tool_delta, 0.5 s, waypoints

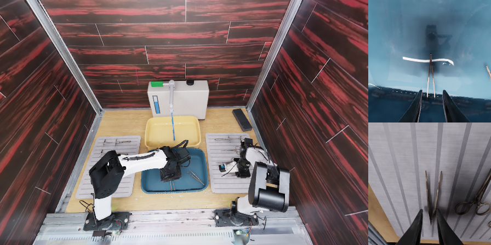R 295 864 338, 1 100 -3, 0 3 100, 24. L -71 848 306, -1 100 -2, 98 2 20, 34. Camera 894, 0 77 63, 100 0 0

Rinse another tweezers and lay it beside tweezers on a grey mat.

R498502416497499500501 L504497522500500501501
